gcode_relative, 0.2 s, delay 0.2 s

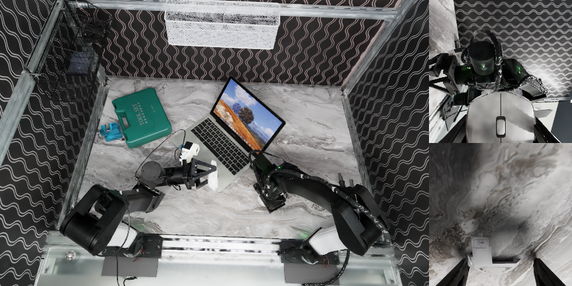R 179 -162 19, -1 0 -100, -87 -50 1, 68. L 203 42 210, 10 -99 10, 1 10 99, 57. Camera -110 44 989, 47 -1 -88, 3 -100 2

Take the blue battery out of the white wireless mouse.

T1 G91 G1 X-1.2 Y-0.2 Z19.2 A0.0 B-0.4 C0.9 S67.9
T2 G91 G1 X0.0 Y0.0 Z0.0 A0.0 B0.0 C0.0 S47.4
